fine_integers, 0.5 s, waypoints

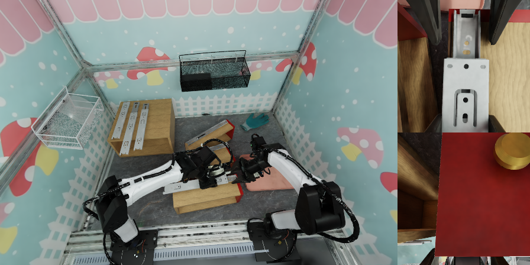R 208 -155 139, -8 74 -67, -99 -10 1, 49. L 195 -65 140, 5 -49 -87, -99 -11 0, 41. Camera -104 2 863, 63 -2 -77, -6 -100 -3
20764,-15540,13938,-18271,16510,8175,4878,19487,-6477,13961,20480,-18309,5343,4062

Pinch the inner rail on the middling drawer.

20815,-15524,14015,-18292,16505,8140,481,19632,-6679,13324,20516,-18145,5654,0
